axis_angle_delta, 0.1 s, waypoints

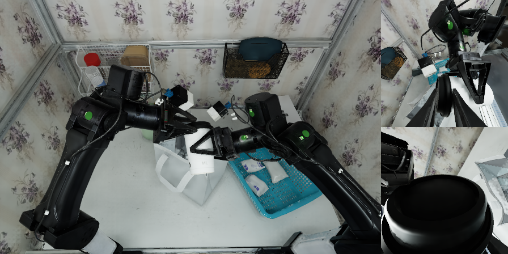R 185 4 405, -2 92 -38, 42 -34 -84, 84. L 222 29 468, 10 -91 -40, -98 -3 -19, 25. Camera -145 35 886, 65 -1 -76, -1 -100 0

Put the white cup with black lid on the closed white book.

right position: 0.0 0.2 0.0; rotation: 0.44 -0.73 -0.52 0.7; gripper: 7.5
left position: 0.0 0.0 0.1; rotation: -0.16 -0.63 0.76 0.3; gripper: 2.3
